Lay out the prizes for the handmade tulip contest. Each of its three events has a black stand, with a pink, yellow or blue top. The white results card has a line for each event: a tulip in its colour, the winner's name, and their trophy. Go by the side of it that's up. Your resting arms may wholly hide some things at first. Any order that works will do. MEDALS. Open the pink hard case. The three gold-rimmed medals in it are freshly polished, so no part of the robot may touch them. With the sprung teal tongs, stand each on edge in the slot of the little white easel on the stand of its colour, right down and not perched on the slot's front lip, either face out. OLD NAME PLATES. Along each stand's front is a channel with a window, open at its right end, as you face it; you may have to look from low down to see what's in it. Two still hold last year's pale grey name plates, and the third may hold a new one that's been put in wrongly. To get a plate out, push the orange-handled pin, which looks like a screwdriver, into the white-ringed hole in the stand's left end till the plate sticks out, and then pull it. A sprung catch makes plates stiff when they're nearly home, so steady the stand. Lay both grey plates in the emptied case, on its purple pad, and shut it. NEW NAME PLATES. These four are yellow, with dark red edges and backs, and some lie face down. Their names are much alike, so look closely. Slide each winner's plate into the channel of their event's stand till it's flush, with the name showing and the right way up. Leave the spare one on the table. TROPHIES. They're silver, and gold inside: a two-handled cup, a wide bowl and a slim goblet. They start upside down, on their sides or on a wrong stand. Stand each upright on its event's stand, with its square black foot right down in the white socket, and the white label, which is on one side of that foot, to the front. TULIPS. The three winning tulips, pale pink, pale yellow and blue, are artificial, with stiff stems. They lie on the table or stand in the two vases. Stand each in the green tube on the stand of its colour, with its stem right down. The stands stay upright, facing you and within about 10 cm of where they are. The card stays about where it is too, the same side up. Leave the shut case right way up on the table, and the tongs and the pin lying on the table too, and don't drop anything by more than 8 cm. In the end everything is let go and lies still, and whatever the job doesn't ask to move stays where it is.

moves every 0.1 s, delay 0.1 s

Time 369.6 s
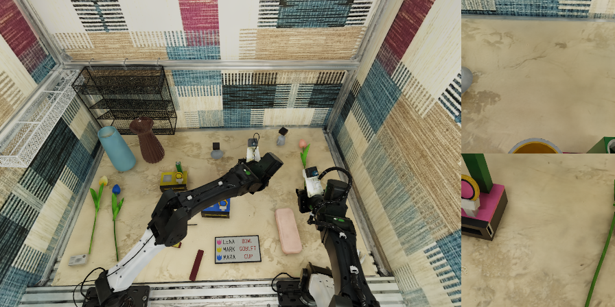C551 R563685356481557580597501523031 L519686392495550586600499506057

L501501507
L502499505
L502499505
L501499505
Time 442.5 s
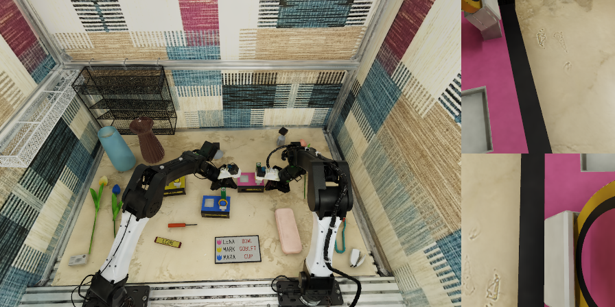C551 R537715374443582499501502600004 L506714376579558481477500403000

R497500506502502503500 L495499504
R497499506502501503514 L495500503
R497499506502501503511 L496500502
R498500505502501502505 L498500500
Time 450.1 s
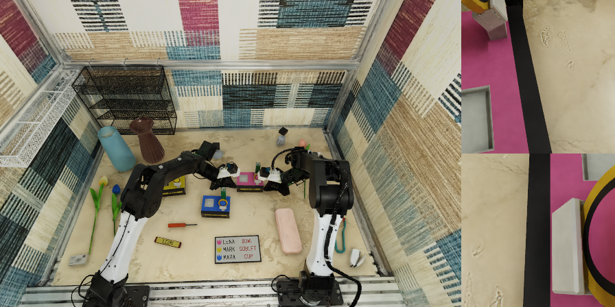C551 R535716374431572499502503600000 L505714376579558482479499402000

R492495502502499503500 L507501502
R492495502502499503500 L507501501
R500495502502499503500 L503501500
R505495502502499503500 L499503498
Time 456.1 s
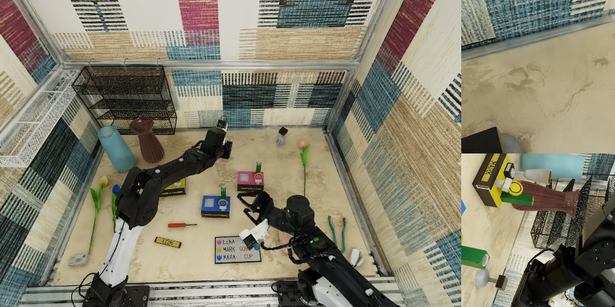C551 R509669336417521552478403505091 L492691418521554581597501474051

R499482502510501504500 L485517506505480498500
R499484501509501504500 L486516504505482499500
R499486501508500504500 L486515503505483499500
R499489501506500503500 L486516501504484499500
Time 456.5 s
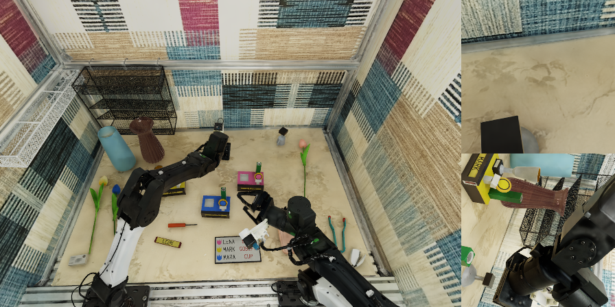C551 R508667336417517552480402499091 L489694418510552585599500488051

R500492501504500502500 L487515501504485499500
R500495501 L488513501504485499500
L488513501505486500500
L488513501504486500500
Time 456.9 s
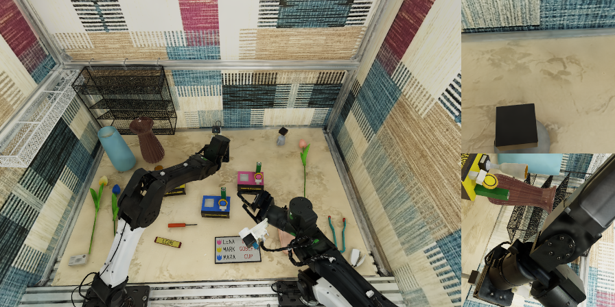C551 R508664336416513553482402495091 L487696416503552585600499497051

L490513501504488501500
L491511503504490500500
L492511503503492501500
L493512503503493501500
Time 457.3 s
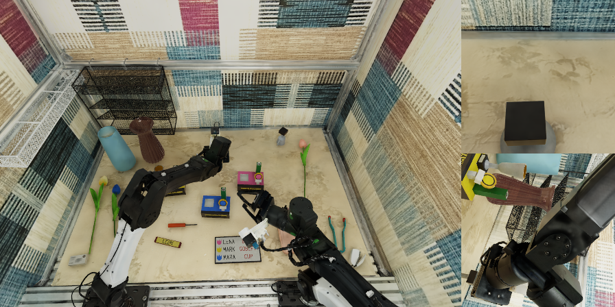C551 R508664336416512553482402494091 L486696416499551586600499502051

L494511504503494501500
L494511504503494502500
L495510503502495502500
L496507502502496501500
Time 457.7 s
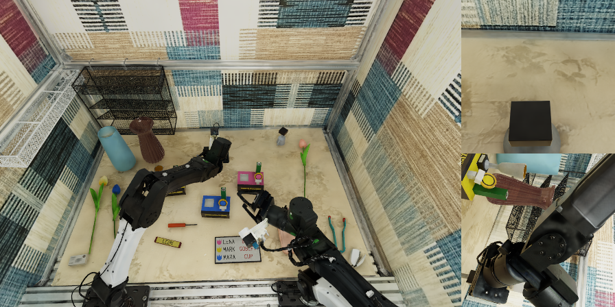C551 R508664336416512553482402494091 L485698416496550586600499505051

L498501501
L500497501
L501497501
hold
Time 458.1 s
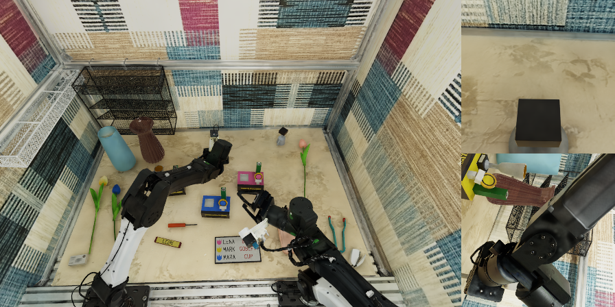C551 R508664336416512553482402494091 L484699417493549587600500508051

hold
hold
L499505509
L498511518500502500500
L498513522
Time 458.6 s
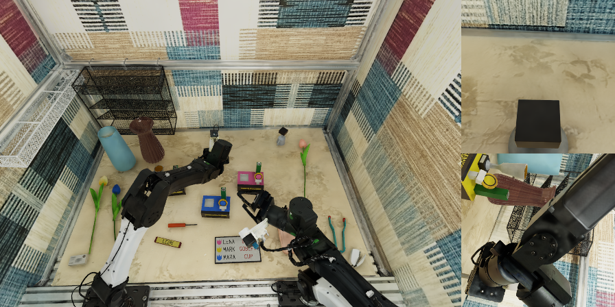C551 R508664336416513553482402495091 L484700417493549587600500508051

L499510522500503499500
L498503521500503499500
L501497521501503498500
L502497520502503498500
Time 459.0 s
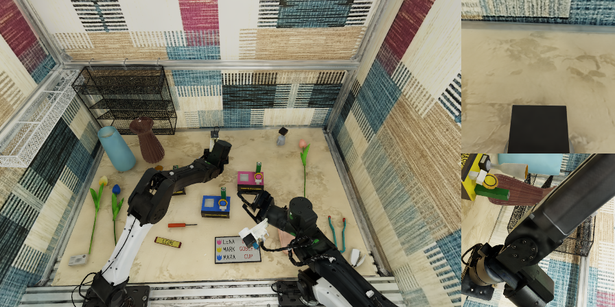C551 R508664336416513553482402495091 L483706422493549587600500508051

L502501518501503499500
L501502513
L500500510
L500496507
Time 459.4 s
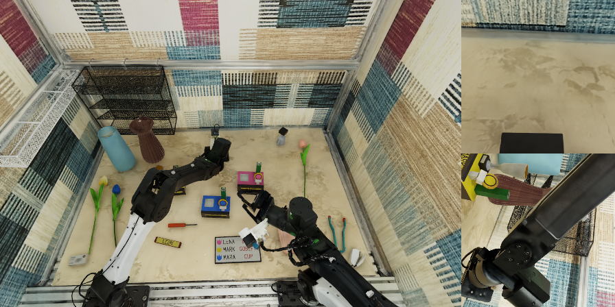C551 R508664336416513553482402495091 L484707426494549587600499507051

L501493506
L500494506
L500494506
L500496505
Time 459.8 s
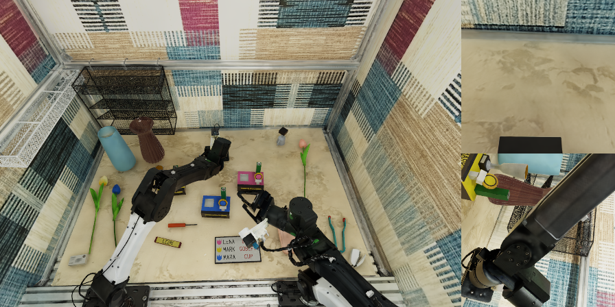C551 R508664336416513553482402495091 L484706427495548587600499507051

L499499502
L500503500499501501460
L500504498498501501460
L500504498499500501469
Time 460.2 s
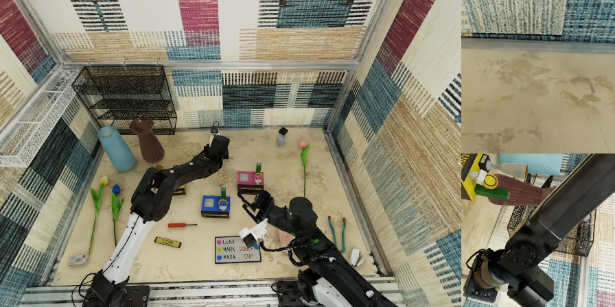C551 R508664336416513553482402495091 L484705428496548588600498505032

L500504498499500501470
L500504498499500501470
R500500499 L500492498
R500501499 L500480498498500500490
L500472492492499496490
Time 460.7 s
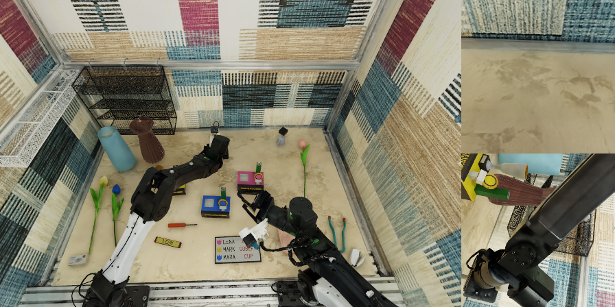C551 R508664336416513553482402495091 L484705428496548588600499505031

L501464487488498491490
L501460479484497485490
L500455473483496482490
L499450466482495480490
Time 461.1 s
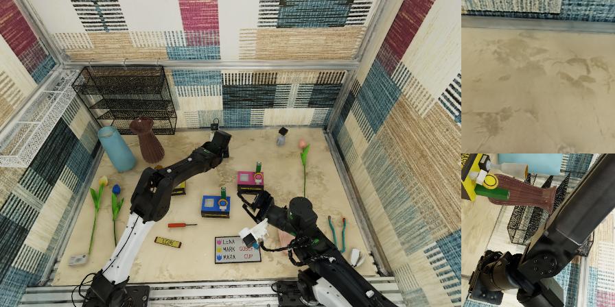C551 R508664336416513553482402495091 L485703423499564577600494506031

L499446462482494479490
L500447458482494479490
L501450454481495480490
R500502500 L500459463486495484490
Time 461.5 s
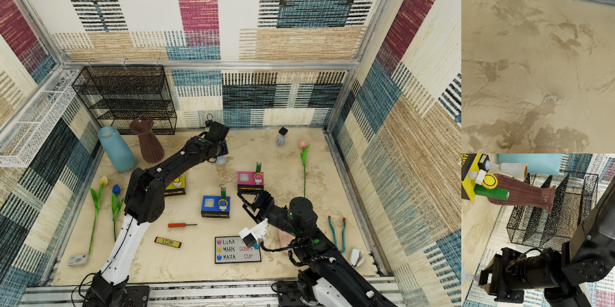C551 R508664336416513553482402495091 L485695414506576565597481512031

L500461462487495485490
L501461459486495485490
L501461463489496486490
L503457460488496485490
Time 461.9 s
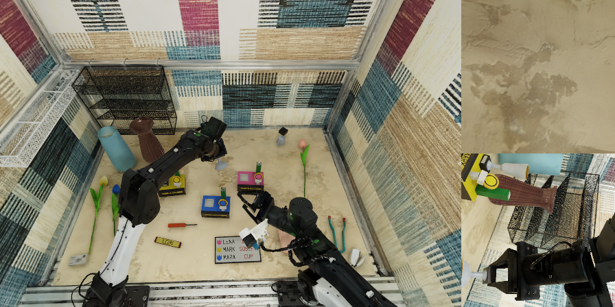C551 R508665336416513553482402495091 L486690402514586549594473521031

L503455457488496484490
L503460460489496486490
L502462457488496485490
L502466453485496485490
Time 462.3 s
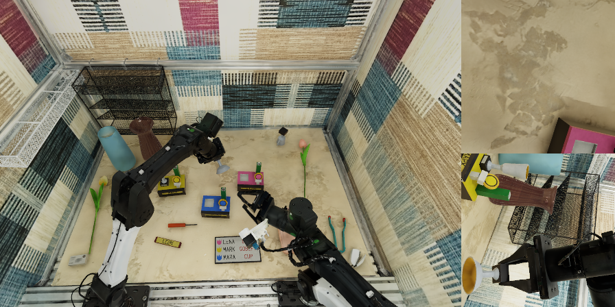C551 R508665336416513553482402495091 L486682393524589539589464527031

L501472457486496487490
L502472455485496486490
L501472451484496485490
L500474457486497487490
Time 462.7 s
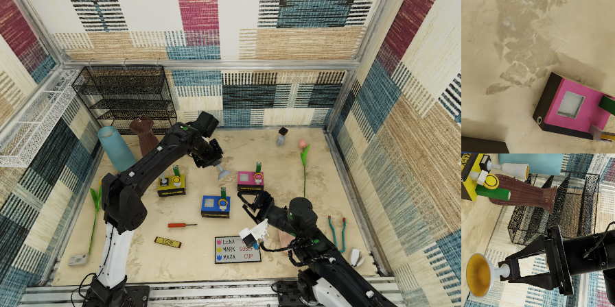C551 R508665336416513553482402495091 L487679383531591527585460535031

L501471457485496485490
L502471455484496484490
L501477462486496487490
L501477463486496487490
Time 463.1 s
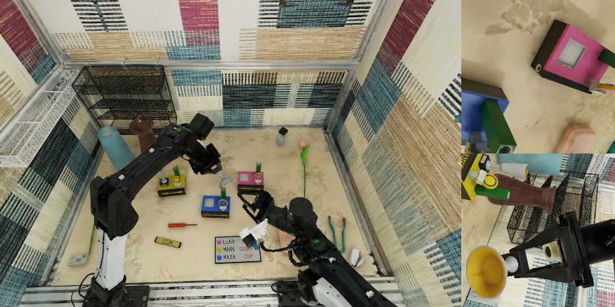C551 R508664336416513553482402495091 L488675371542590514579457544031

L501478466486496486490
L500480467486497487490
L500479470487497487490
L500479473488497487490
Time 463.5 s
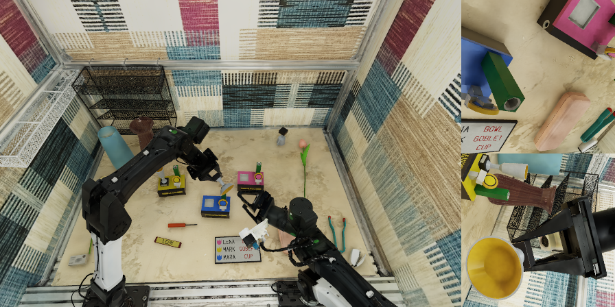C551 R508664336416513553482402495091 L488674363550587502574456552031

L500481474488497488490
L500481478490497489490
L500481483494497491490
L500483484494497491490
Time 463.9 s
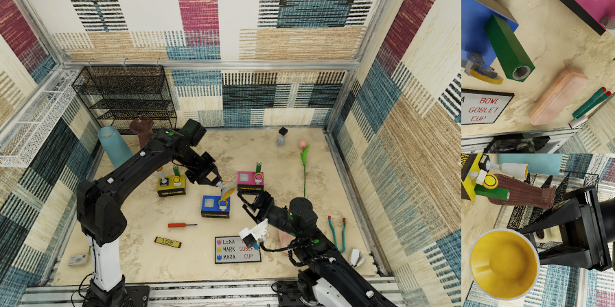C551 R508664336416513553482402495091 L489673358556582493569458559031

L500483485493497490490
L501484485491497489490
L501484485490497488490
L501484487493498490490
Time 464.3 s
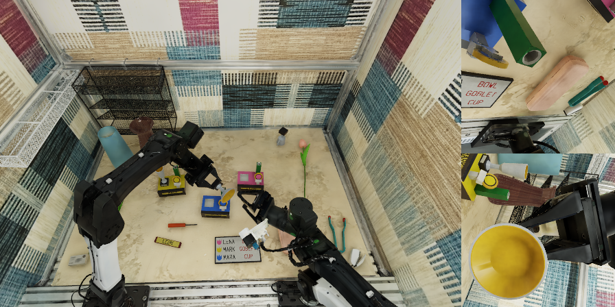C551 R508664336416513553482402495091 L489674355561578488565459564031

L501482489497499492490
L501480491499499493490
L500481492500499494490
L499482492500499495490
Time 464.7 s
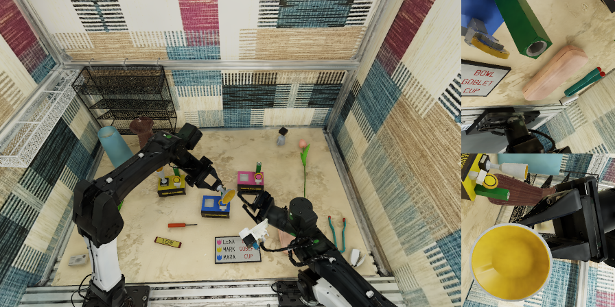C551 R508664336416513553482402495091 L489673354565575484563459566031

L498483493500499496490
L499485494501499497490
L499491496
L500498498
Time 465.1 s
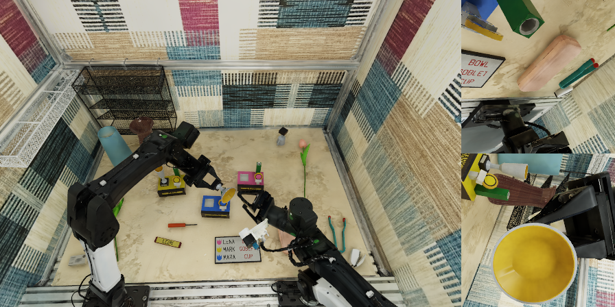C551 R508664336416513553482402495091 L489669353567573486561457566031

L500503500
L500504500
L500504500
L500503501
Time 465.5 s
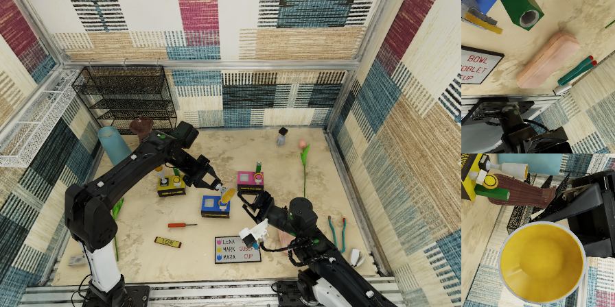C551 R508664336416513553482402495091 L489669352567572486561457567031

L501502501
L501502501
L501502501
L501502501
L500502501
R491500503499501499500 L500502501
R482500505
R477498507500502498500
